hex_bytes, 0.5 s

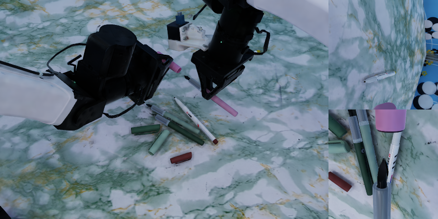R 84 611 388, -20 95 -23, 65 31 70, 10. L 3 617 456, 59 48 64, 33 -87 35, 17. Camera 707, 0 87 50, 100 0 0

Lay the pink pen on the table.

800800800800800800FFF7B37F67CC7FD801801FFF
